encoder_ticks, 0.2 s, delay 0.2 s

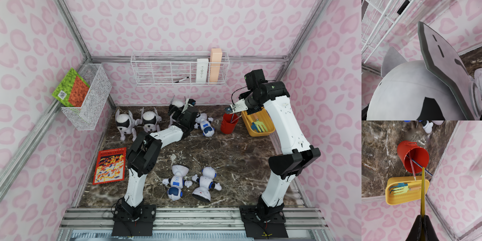R joints 14 109 130 -82 12 -97, 423 -237 313, 52 -9 -85, 83 32 47, 6. L joints -36 118 82 10 -54 23, 512 107 188, 90 36 -26, 10 -73 -67, 93. Camera -116 70 884, 62 2 -79, 1 -100 -1
2207,3286,3527,1117,2186,947,6,1642,3391,2984,2161,1430,2308,93

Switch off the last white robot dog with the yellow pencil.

2207,3286,3527,1117,2186,947,0,1638,3406,2961,2251,1406,2311,52
